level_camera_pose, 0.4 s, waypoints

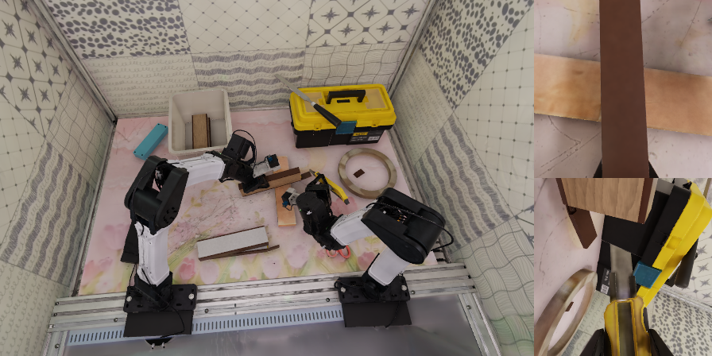R 177 809 481, 25 23 94, -27 -92 29, 33. L -6 871 513, 63 77 14, 23 -1 -97, 22. Camera 920, 0 85 52, 100 0 0
R544702370525523594473408529033 L499718378563577514523499403022

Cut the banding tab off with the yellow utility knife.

R541705370521525595472409530000 L498718378562577515522501402000
